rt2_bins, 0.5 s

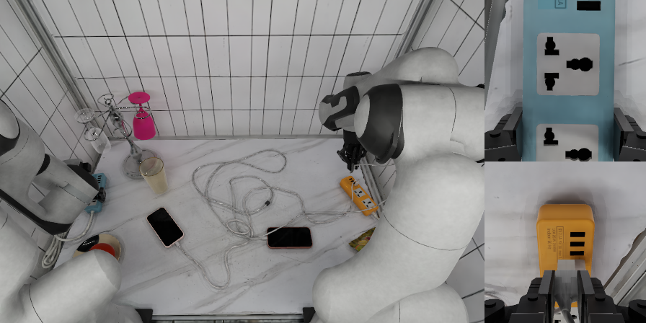R 501 -450 112, -33 -15 -93, 40 -92 1, 14. L 421 502 24, 26 5 -97, 15 -99 -1, 47. Camera -111 -49 892, 63 0 -78, -1 -100 -1

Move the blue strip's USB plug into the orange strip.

0 128 126 126 127 129 128 254 128 128 128 128 128 128 232
